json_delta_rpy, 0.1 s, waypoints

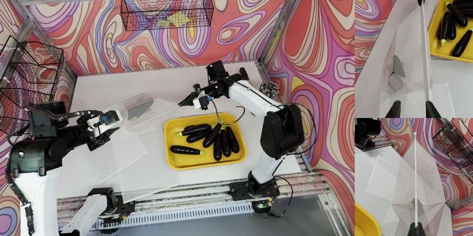R 307 -29 248, -19 96 -20, 68 28 68, 2. L 195 204 332, 54 -57 -62, -84 -35 -41, 24. Camera -114 14 865, 50 -3 -86, -10 -99 -3

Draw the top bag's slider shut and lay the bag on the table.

{"right": {"position": {"x": -6.4, "y": -3.4, "z": -4.0}, "rotation": {"roll": 6.8, "pitch": -19.3, "yaw": -1.9}, "grip": 0.00}, "left": {"position": {"x": 23.3, "y": -17.5, "z": -5.0}, "rotation": {"roll": 1.0, "pitch": -1.4, "yaw": 2.1}, "grip": 0.28}}
